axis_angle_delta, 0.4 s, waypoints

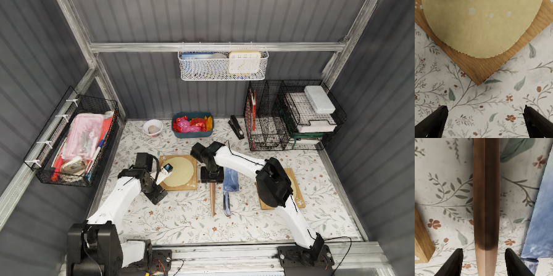R 306 40 36, 0 0 -100, -3 -100 0, 45. L 258 293 81, 28 -1 -96, -69 -70 -20, 88. Camera -117 65 882, 63 -1 -77, -2 -100 -1

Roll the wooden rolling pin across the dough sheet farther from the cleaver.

right position: 0.0 -0.2 -1.7; rotation: -0.63 0.77 0.05 0.6; gripper: 4.5
left rotation: 0.68 -0.30 0.67 0.1
